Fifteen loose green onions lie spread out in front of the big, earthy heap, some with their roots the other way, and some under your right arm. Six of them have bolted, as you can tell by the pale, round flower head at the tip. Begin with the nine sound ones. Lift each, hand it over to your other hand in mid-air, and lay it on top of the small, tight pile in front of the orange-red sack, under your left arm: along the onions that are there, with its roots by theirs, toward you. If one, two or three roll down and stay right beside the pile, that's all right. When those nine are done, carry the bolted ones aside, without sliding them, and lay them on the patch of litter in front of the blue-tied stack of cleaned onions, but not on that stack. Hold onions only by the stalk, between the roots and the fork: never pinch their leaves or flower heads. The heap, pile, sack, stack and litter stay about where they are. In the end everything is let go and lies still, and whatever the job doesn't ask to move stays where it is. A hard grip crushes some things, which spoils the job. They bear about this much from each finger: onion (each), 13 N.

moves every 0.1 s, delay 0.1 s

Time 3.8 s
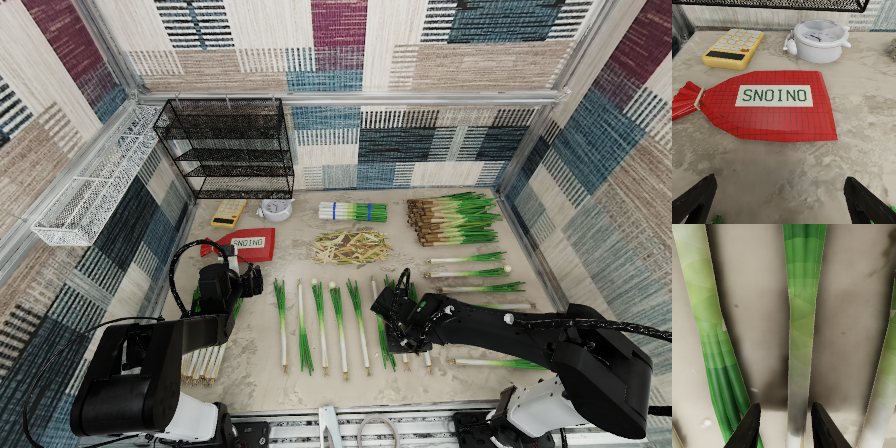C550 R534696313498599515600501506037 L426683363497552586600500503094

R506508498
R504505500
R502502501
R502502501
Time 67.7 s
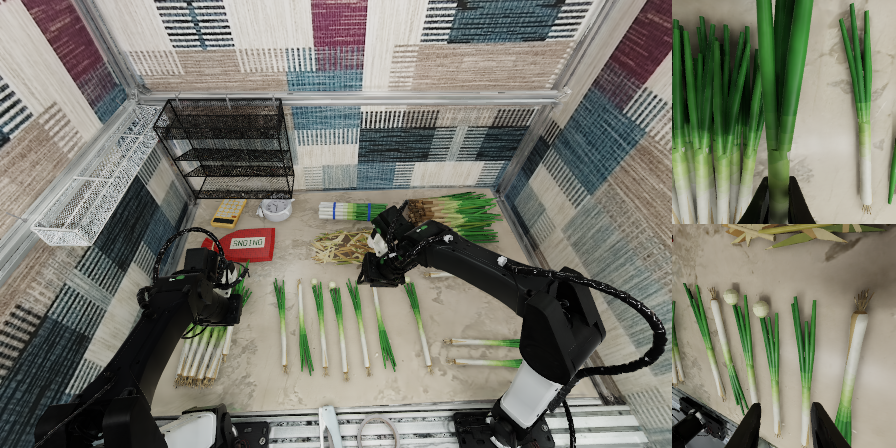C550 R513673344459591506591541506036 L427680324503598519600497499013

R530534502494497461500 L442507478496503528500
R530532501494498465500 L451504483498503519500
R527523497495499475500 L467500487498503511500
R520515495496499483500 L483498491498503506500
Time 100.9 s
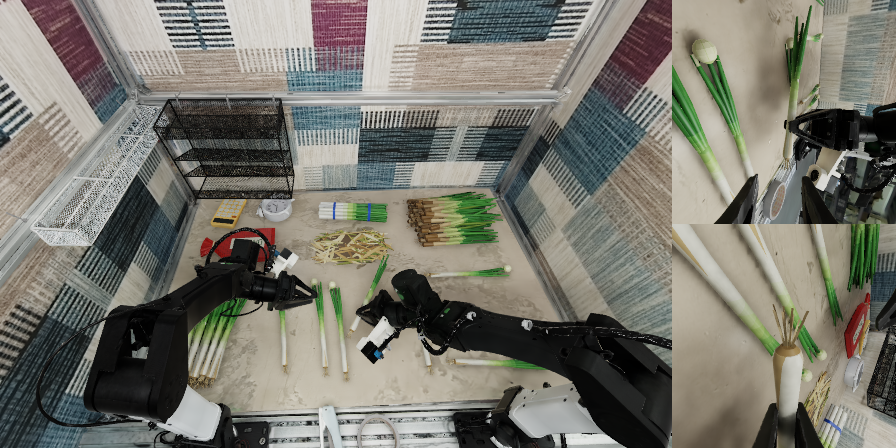C550 R507681327425561525446422532013 L481669333591541501541409494032

R461445493519474538500 L523487508499501492500
R475441499517484529500 L513491505499500494500
R486440504516491522500 L506494502499500496500
R493450506513495516500 L504495500499501496500
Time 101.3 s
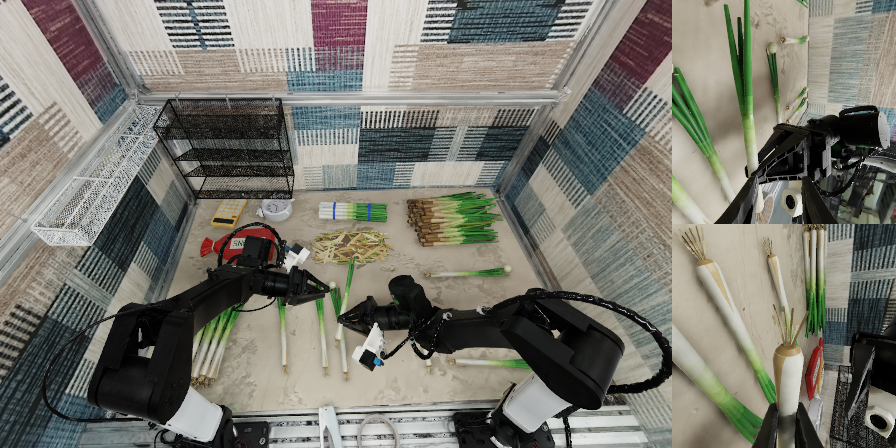C550 R496680323408539509463408515013 L488666336593536501536407494032

R496459506510497512500 L504496498498502497500
R498463507509498510500 L504496498499502497500
R498467506508499509500 L504497498499502497500
R498473505506500507500 L502497499
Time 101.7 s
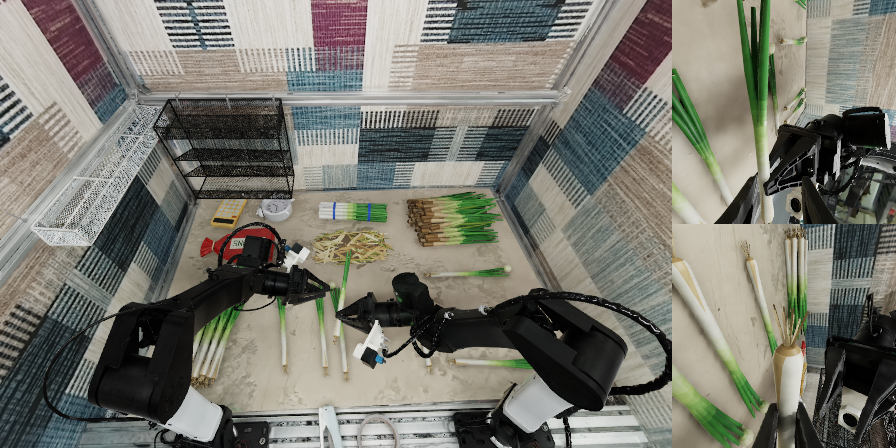C550 R495674324405531508470405509013 L488666336594535501535406495032

R497484503504500504500 L501498500
R498493503
R499498502
hold
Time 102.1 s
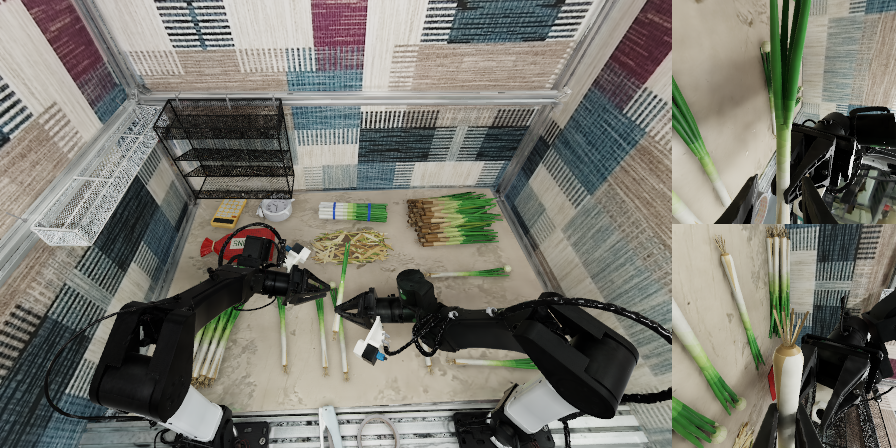C550 R494668324404525509475403504013 L488666336594533499533406495032

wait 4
R500502501
R500502501
R500502501
R501502501
R501502501
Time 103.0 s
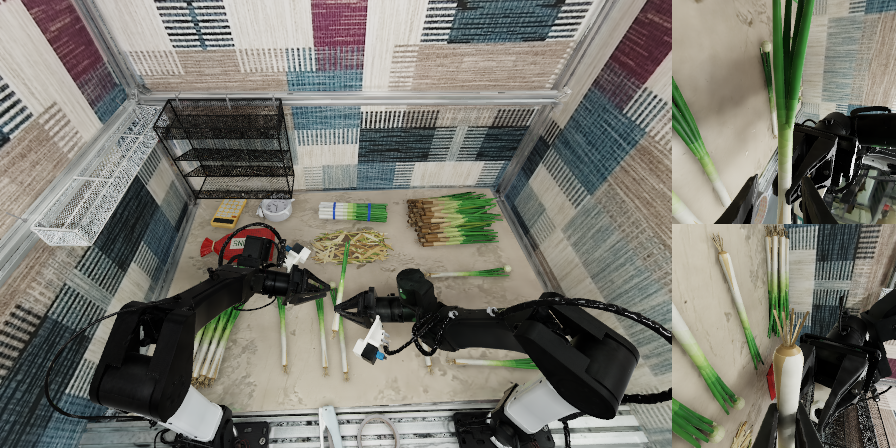C550 R494668325404525509475403504013 L488665336594533499533406495032

hold
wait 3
L507501500
L513502501
L522505502
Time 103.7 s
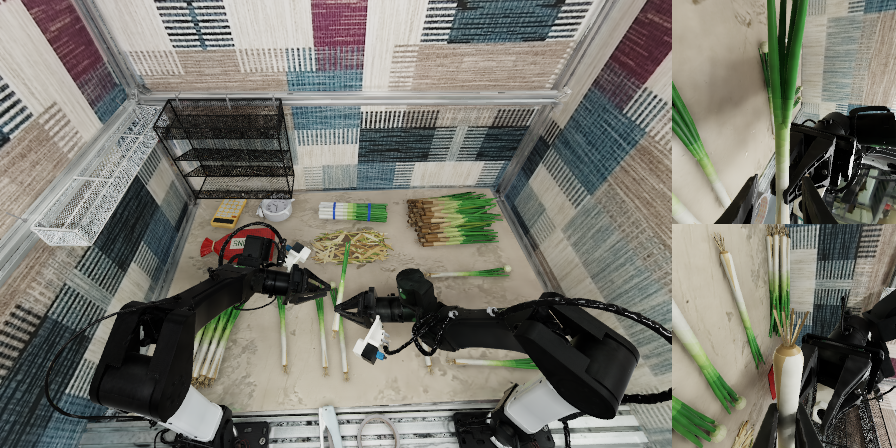C550 R494668325404526509474403504013 L489665336595533499533406494032

L527510503
L523512504499497502500
L517513504498496502500
L508510505499495502500
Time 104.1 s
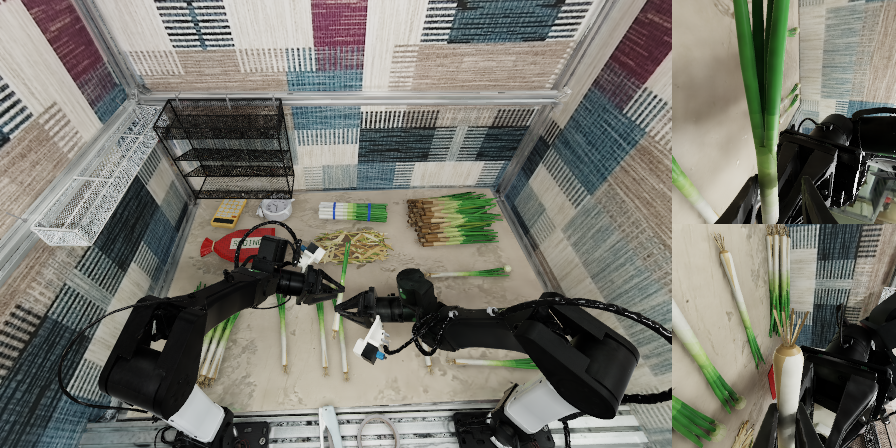C550 R494668325404526509474403505013 L498666335595532496532405493032

L502508504499495501500
L499507502499496501500
L499507500499497501500
L499507500499497502489
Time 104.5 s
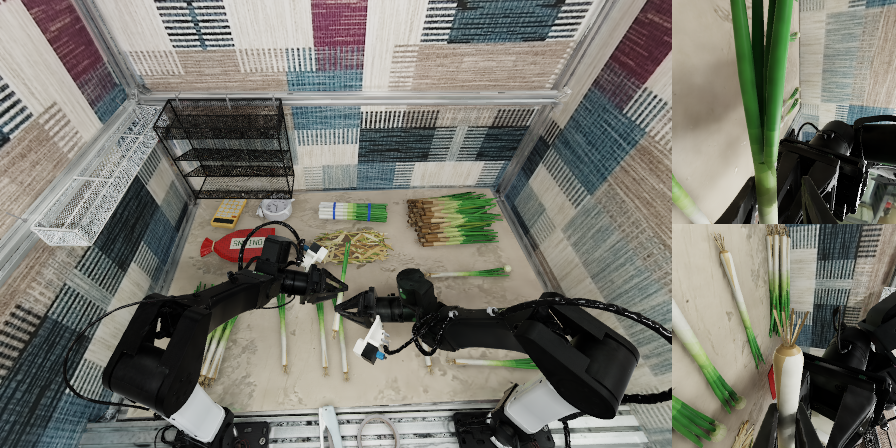C550 R494668325404526509474403505013 L499666336595532498532405493032

L499508499499497502489
L499506499499498502483
L500502500500499500489
L500499501500500500494
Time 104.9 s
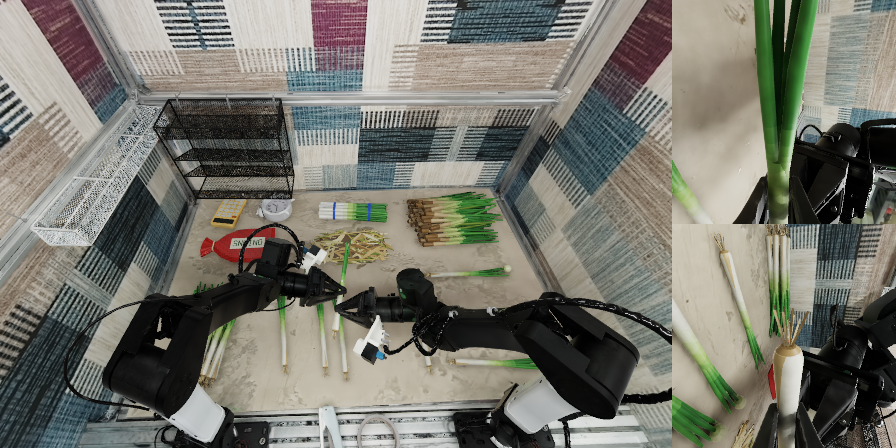C550 R494668325404526509474403504013 L499668336594534500534406495015

hold
R500501499499500500524
R500501499499500500524
R512498497499505497513 L491496500
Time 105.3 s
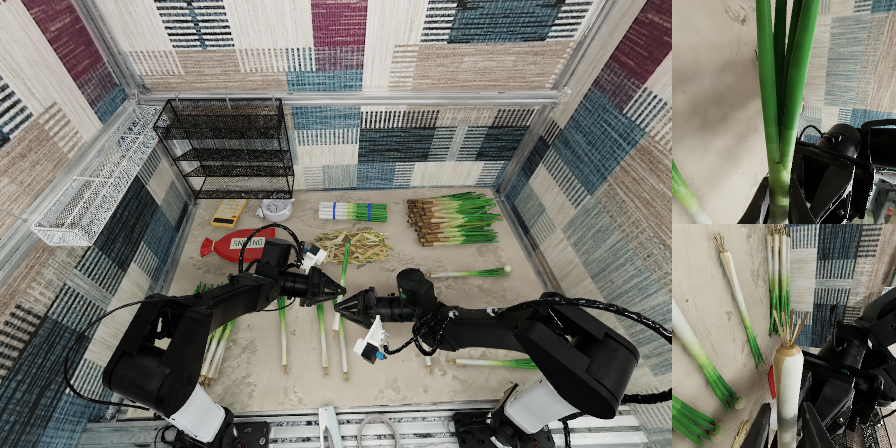C550 R494668325404526509475403504029 L499669336594534500534406495013

R523495496498510494500 L482493499
R517498493495523488500 L467491496502500508500
R504508491491533482500 L454487495505500516500
R492522492485540477500 L441486488508500525500
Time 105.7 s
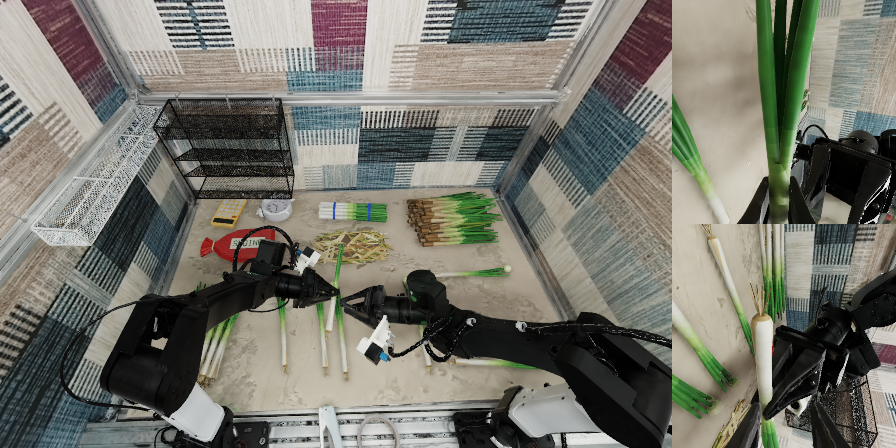C550 R498662324406528521473404506036 L493670337592538501538408498013

R491530499481546475500 L431492480508501532500
R494525511481552476500 L423507470504501538500
R497523514481554477500 L419516464501501541500
R500528510478554478500 L418519462500501543500
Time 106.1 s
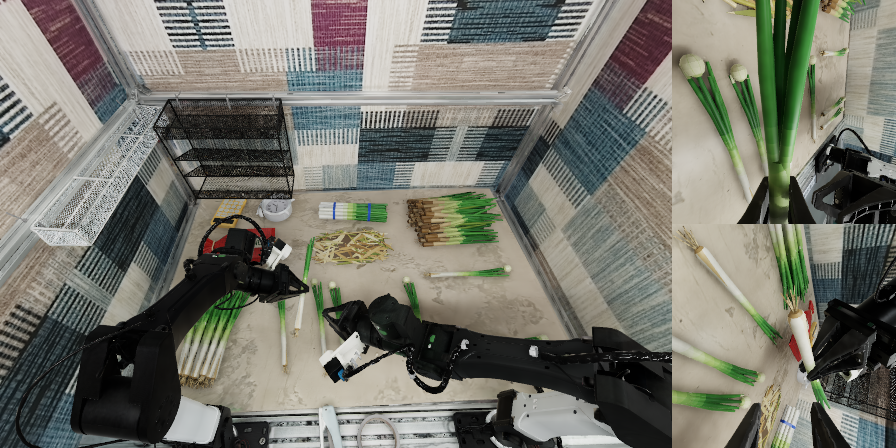C550 R488663318424548544463413532036 L472668336577563510563423492013

R505531506477553479500 L417517463501501543500
R507530502476553482500 L416516465501502544500
R509528498476551485500 L415517464500501544500
R509527494475550488500 L418519464497501542500
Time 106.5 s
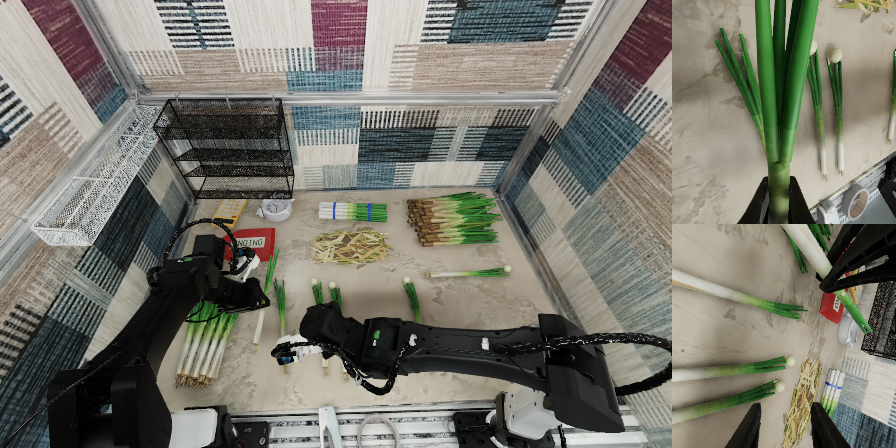C550 R480665320457569558475429566036 L447672329545588516589455492013

R510526490475549489500 L420518465497500541500
R509525487474549492500 L428515470497500537500
R509525484474548494500 L435512474498501534500
R509526481474547497500 L445507481499502525500
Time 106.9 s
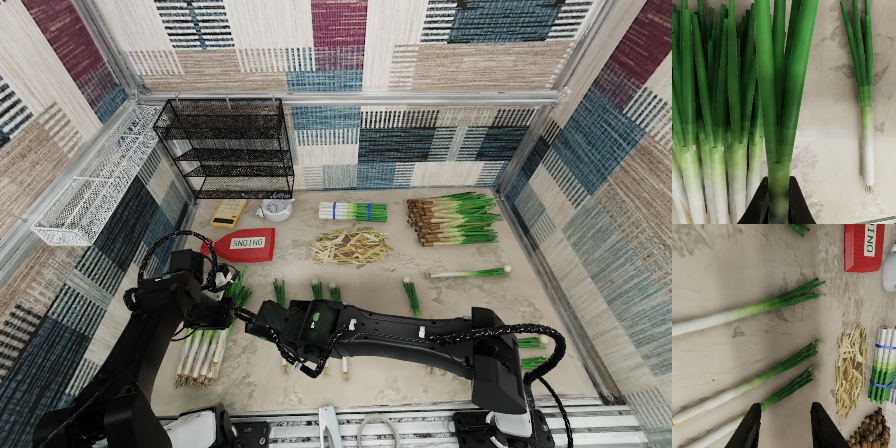C550 R473668320483583553511448585036 L425678321510598516599491495013

R508526480474546499500 L453505485499502517500
R507528481474546502500 L468501490499502510500
R505528481475546504500 L483500494500503506500
R505529483477546506500 L494499496499504503500
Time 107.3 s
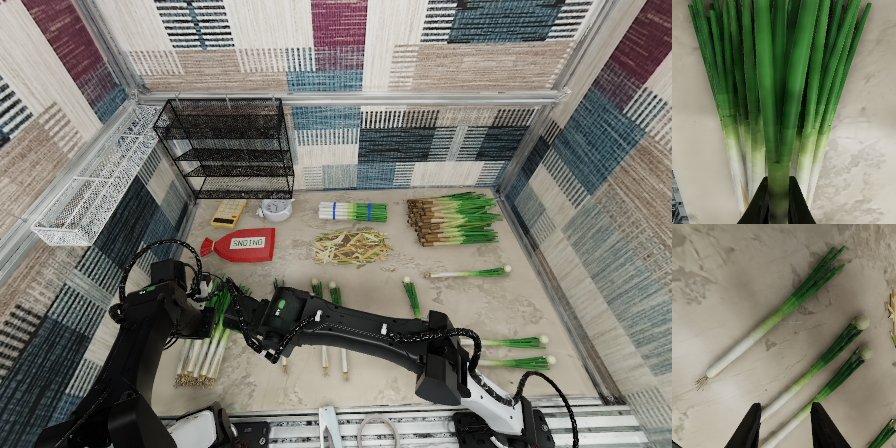C550 R467671316492593536551472581036 L412680318494599516600507496013

R501529484479546508500 L497500495499502502500
R497529484482546511500 L498500494
R491528486484546514500 L498500494
R486529488488542515500 L499499495
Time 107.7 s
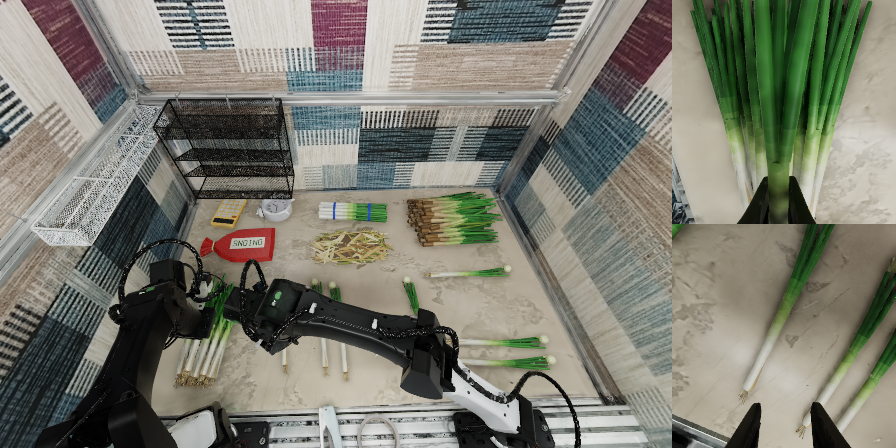C550 R465677313492597522585495553036 L411680318493599516599508493013

R483524489492538515500 L499499496
R484507493496527513500 L500499497
R487495495499516510500 L500500497
R492490495500507506500 L501500497
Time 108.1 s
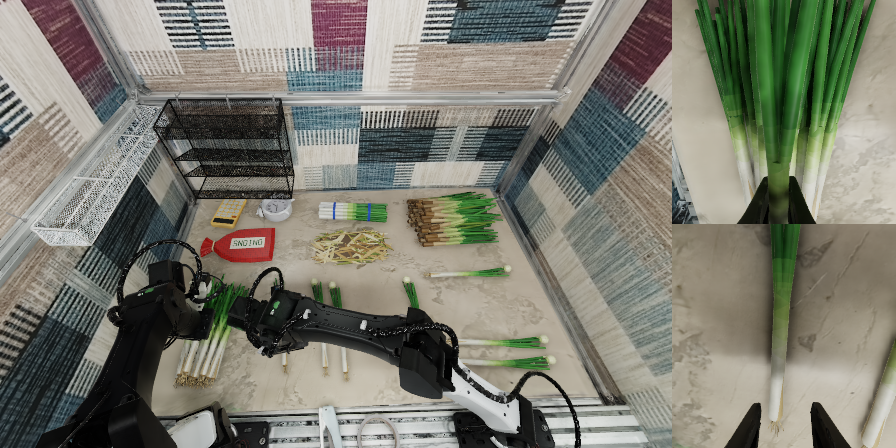C550 R461686311489598517598508521036 L411680317492598516599509493013

R498492495500503503500 L501501498
R501493494
R502494494
R503495494
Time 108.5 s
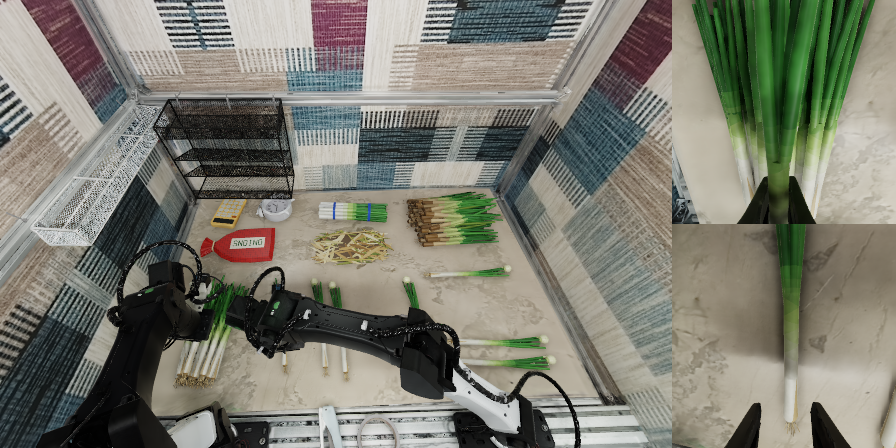C550 R459685311485597518598512516036 L411680317492599515599509493013

R503498496
R503501499
R502503501
R502502501
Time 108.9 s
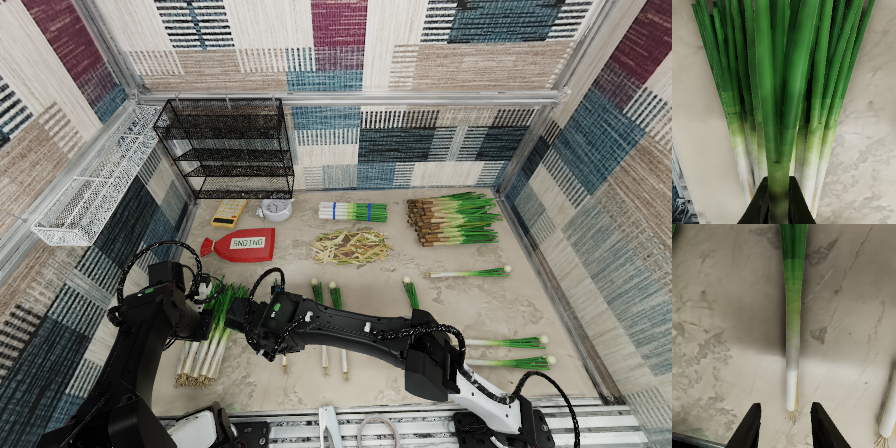C550 R460683310485597518598513516036 L411680317492599515599509493013

R502502501
R502502501
R502502501
R502502501
R502502501
R502502501
R502502501
R501502501
R501502501
R500508501 L499503500
R500514501 L499507500
R498524501 L498511501
R495529502 L496513502
R491528504501500503500 L495513504
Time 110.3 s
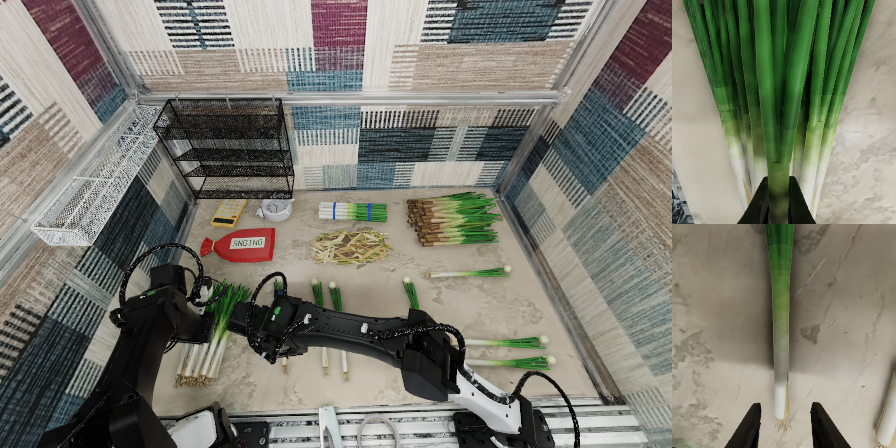C550 R462688309488598517598509516036 L411682315493599514599508493013

R489527505501500503500 L494513505
R488522506501500504500 L495511505
R490521505 L495508505
R494521503 L496505505
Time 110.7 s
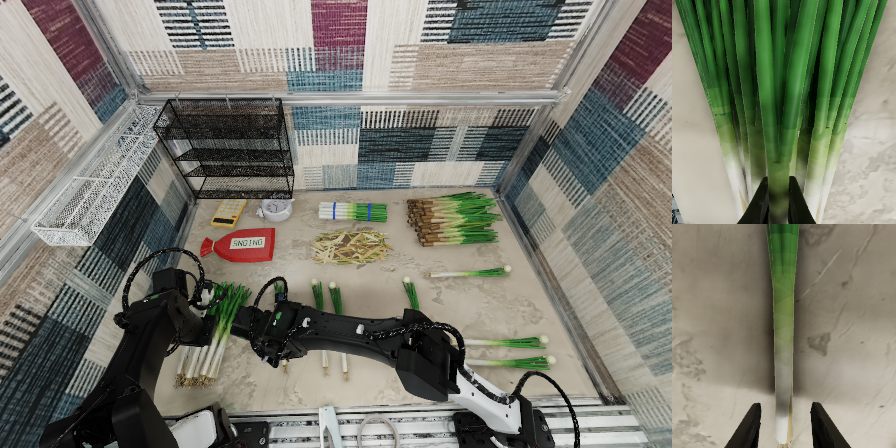C550 R460693310486597518598512516036 L411686315493599514599508494013

R495517502 L496503504
R495515502 L497503503
R496514502 L497503502
R497515502 L497503502
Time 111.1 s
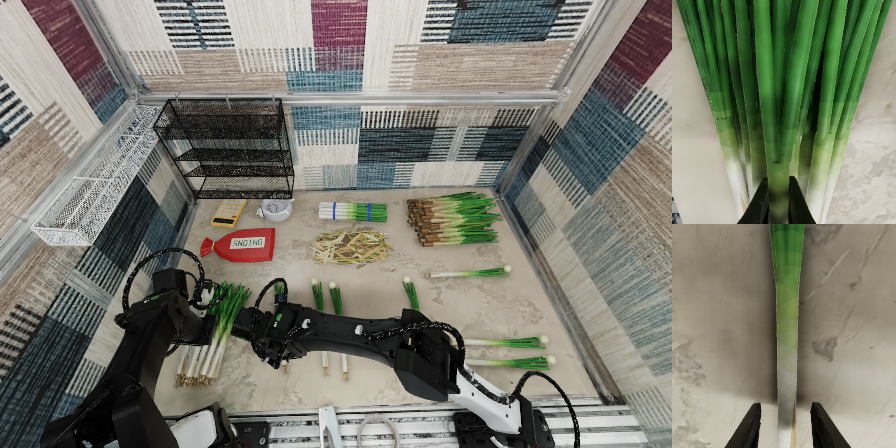C550 R460694310484597518598513516036 L410686316492599515599509494013

R497515501 L498502502
R498513501
R499509500
R499503500
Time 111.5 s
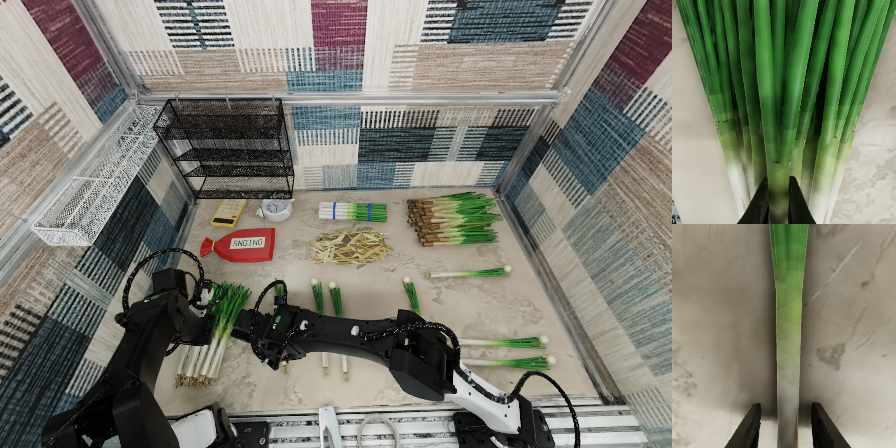C550 R459697310485597518598512516036 L410687316492599515599509494013

R499503500
R499503500
R499503500
R499503500
R499503500
R499503500
R499503500
R499503500
R499503500
R499503500500500500486 L500499500500500500509
R499503500500500500486 L500499500500500500509
R500503500500500499481 L500499500500500500505
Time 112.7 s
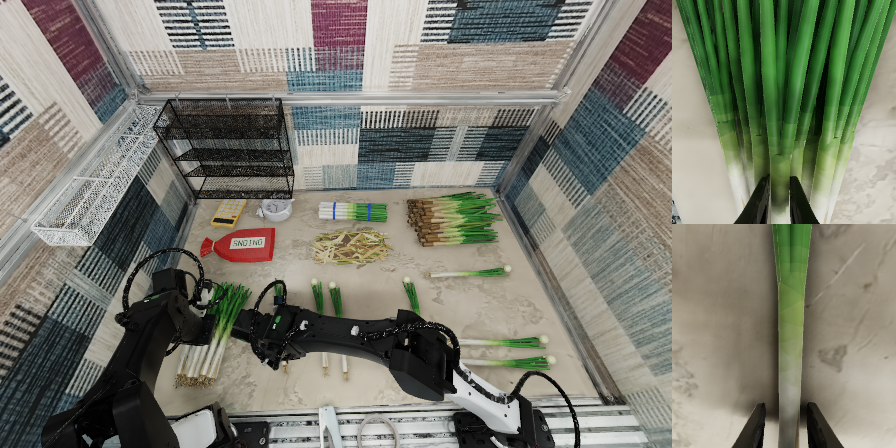C550 R459697310484597518598512517026 L410687316492599515599509493018

R500502499500500499488
R503490499500500499494 L504485501
R506478498 L508471501
R510461498498501507500 L527464507500500493500
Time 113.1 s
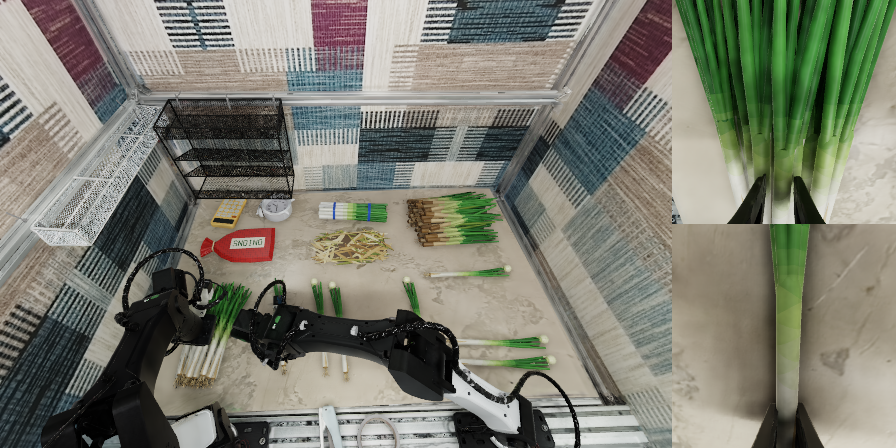C550 R459697310484597519598512517013 L410686316492599514599509493021

R513443498497502516500 L544463510501499487500
R519429499495504530500 L563474510499498473505
R517415504495506543500 L572483508496496462505
R512412513496508555500 L577488509495496454507
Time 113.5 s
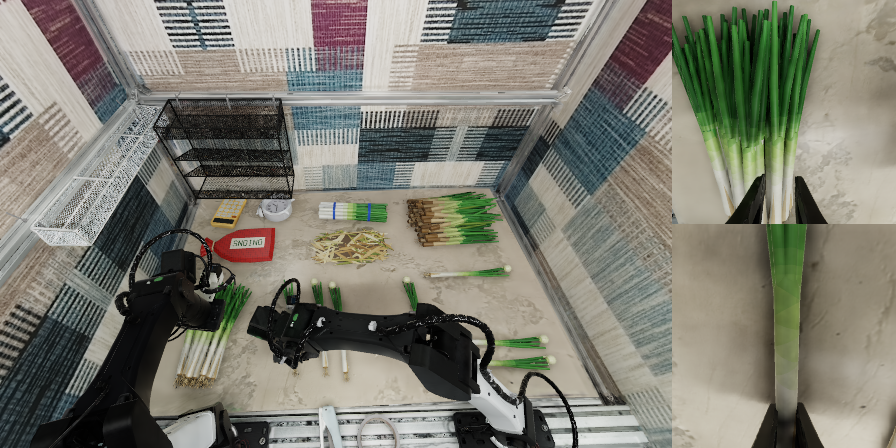C550 R468693308478597513597520514013 L422676322505598517599497490024

R507416519498508561500 L581488512495496451500
R509430523499507563500 L585485514497497449505
R512439524500506564500 L586480517498497448500
R514443525503505565500 L584478521499496447500
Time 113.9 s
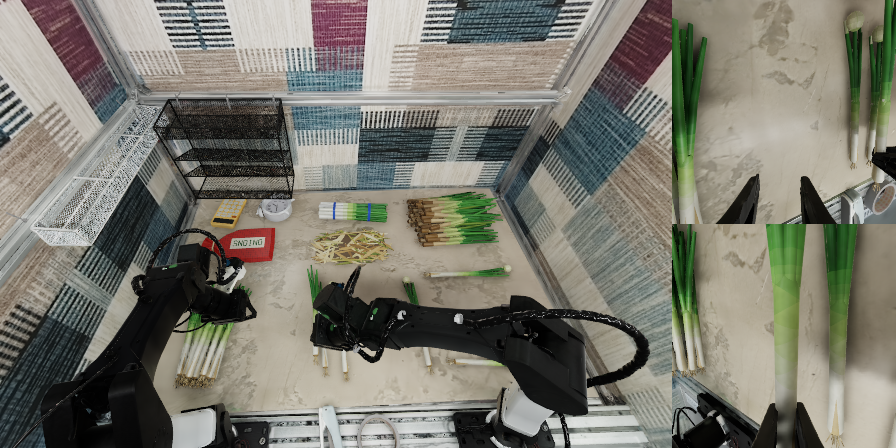C550 R482683313440579513580560500013 L443674325546588512589455495031

R515439526505505566500 L583479520499497447500
R511432526509503565500 L582479519498497447500
R512426525511503564500 L580476521499497447500
R507432517512500551500 L571474523501498461500
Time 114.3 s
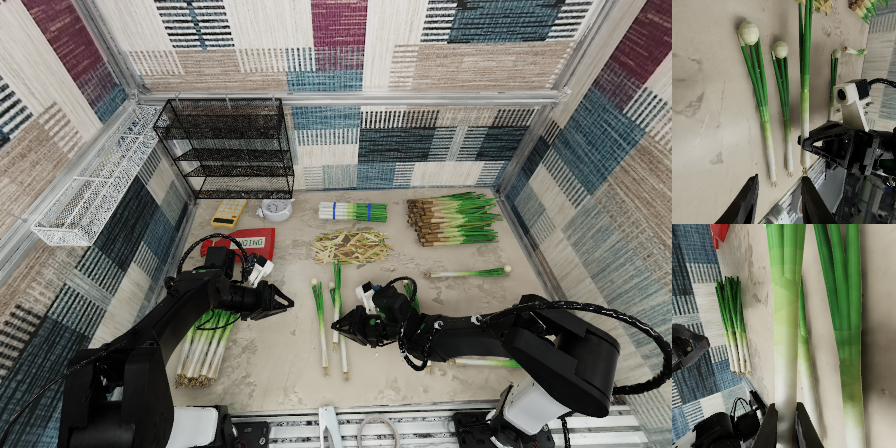C550 R492684321415548521546588489013 L468672329580559513559419500032

R504440508511498539500 L564471524503499474500
R499441503512497529500 L543471522505500484500
R492441501512497522500 L523478515504499489500
R493451498510497516500 L507488509501498493500
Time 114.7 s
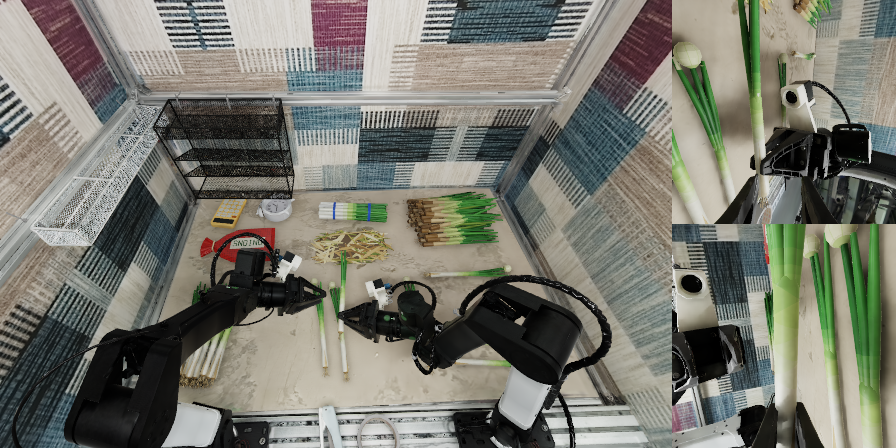C550 R495678325406522525520597490013 L486668334592538513538408500032

R495463498508498511500 L503494503500499496500
R496469497507498509500 L502497500499501497500
R497473498506498507500 L502498498
R497478498505499505500 L501499497
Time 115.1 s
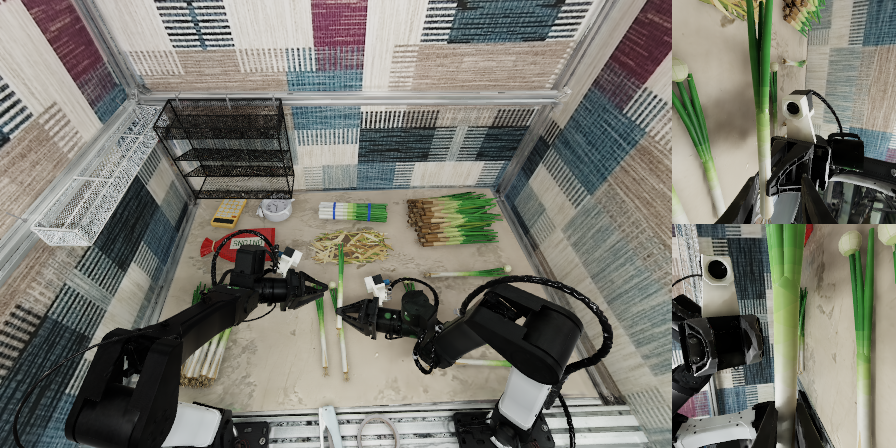C550 R494673325404514524513599495013 L487666336592535515536407500032

R498486498503499503500 L501499498
R498495499
hold
R500503501
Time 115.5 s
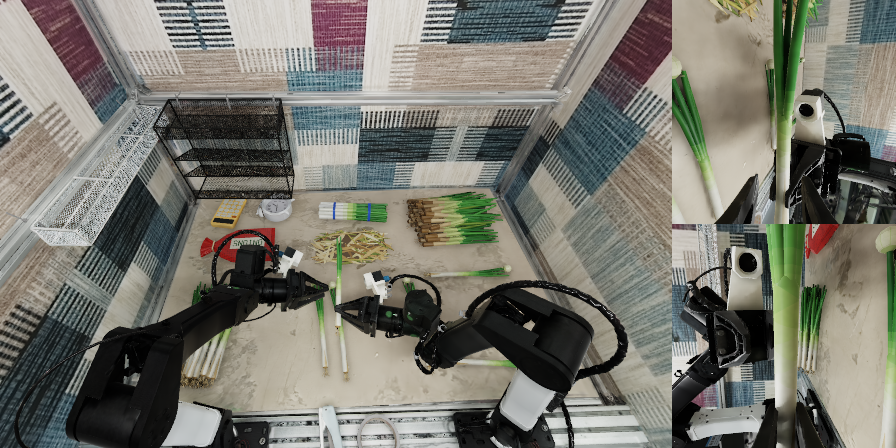C550 R494667324403508523508600499013 L487665336593534514534406500032

R500503501
R500503501
R500503501
R500502501
R500502501
R500502501
hold
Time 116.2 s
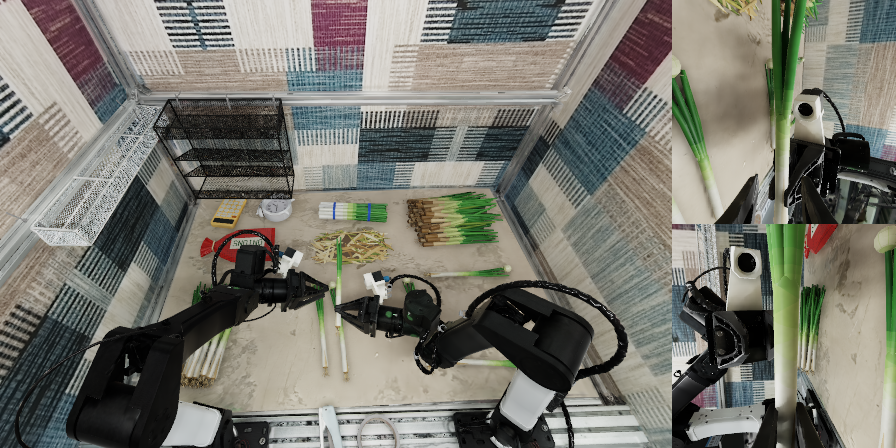C550 R494668324403509523509600499013 L487665335593534514534406500032

hold
hold
hold
hold
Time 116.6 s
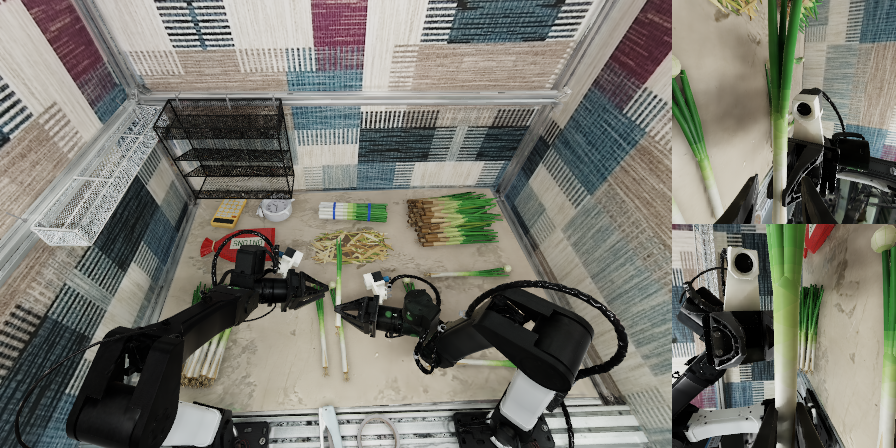C550 R494668324403509523509600498013 L487665335593534514534406500032

L506502502
L512504504
L521507506
L528508508
L525506509
L519503510502497500500
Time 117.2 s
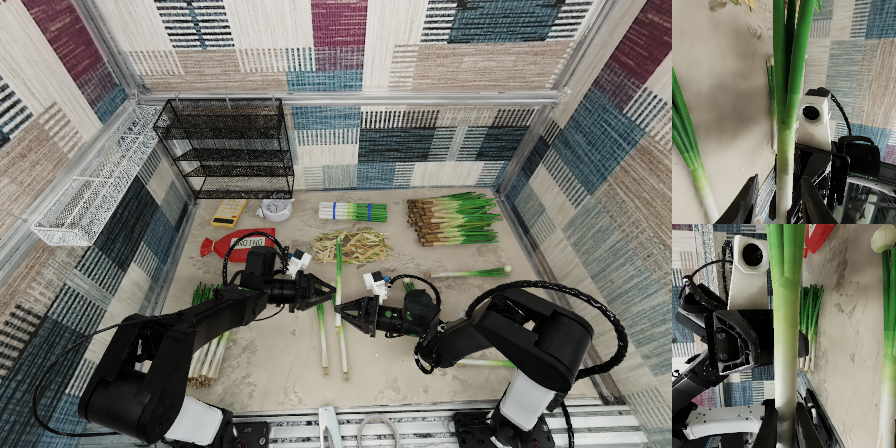C550 R494668324403509523509600498013 L493669335593534511534406501032

L511499510503496500500
L506497508503496500500
L504497506502497500500
L503497504
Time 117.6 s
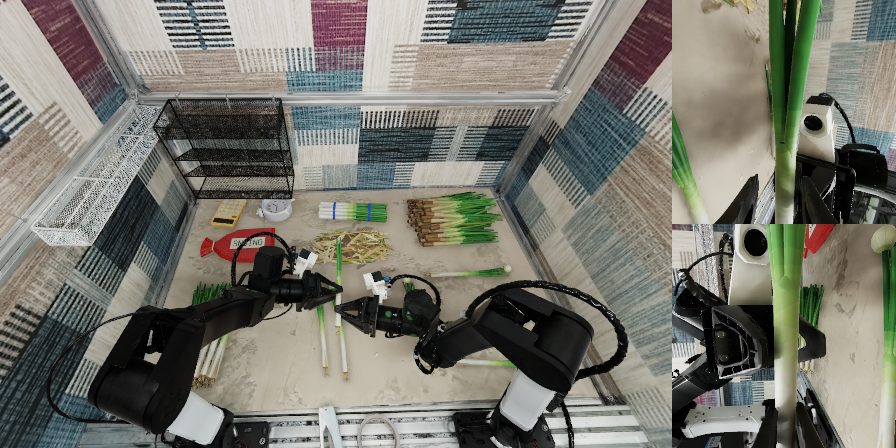C550 R494668324403509523509600498013 L496670337593534513534406501032

L503497504501498500490
L503498503501498500490
L503498503501499500483
L502498502501499500488
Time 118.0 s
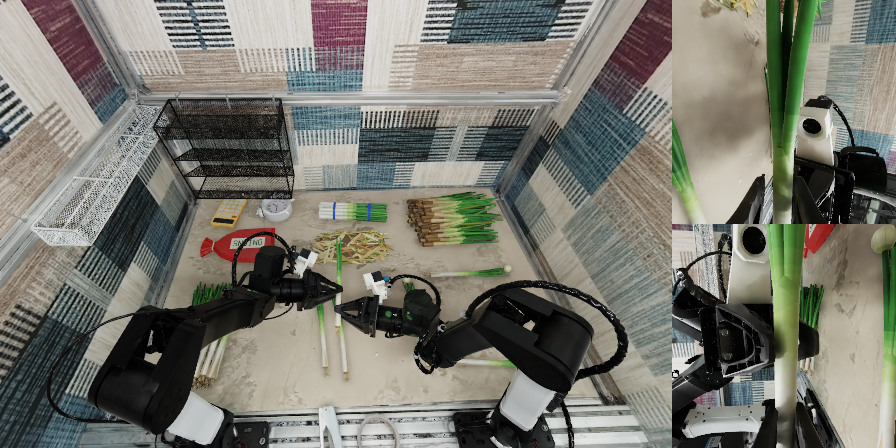C550 R494668324403509523509600498013 L496669338593534514534406501020

L501499501501499500494
hold
R500499500500500501524
R500499500500500501524
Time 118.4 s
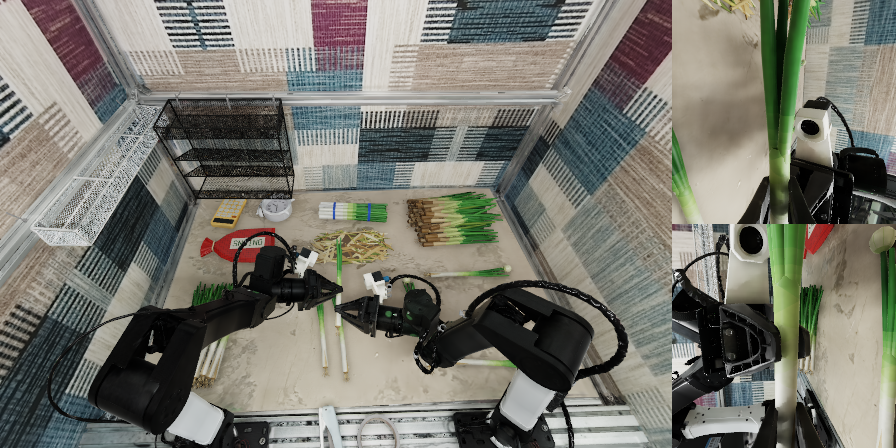C550 R494668325403510523509600498018 L497669338593534515534406500013

R517499496500496497513 L490496498500501502500
R533499492500493493500 L479492495501501503500
R551504485501482483500 L461491490501502515500
R559515477500473473500 L446486487503504525500
